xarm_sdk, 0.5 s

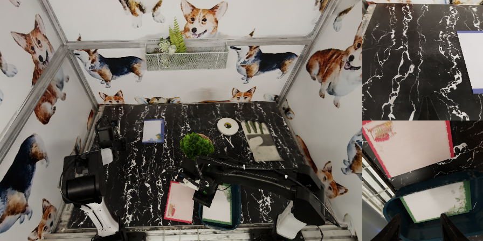R 135 -29 120, -1 0 -100, 88 -47 -1, 54. L 450 368 62, 75 0 -66, 1 -100 1, 0. Camera -121 66 894, 64 -1 -77, -2 -100 -1
right.set_servo_cartesian([135.4, -28.6, 119.9, -179.7, 0.1, 62.2])
right.set_gripper_position(494)
left.set_servo_cartesian([449.8, 367.6, 61.9, 179.2, -48.5, 1.2])
left.set_gripper_position(0)

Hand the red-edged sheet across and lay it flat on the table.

right.set_servo_cartesian([134.1, 33.7, 115.5, -180.0, 0.1, 121.3])
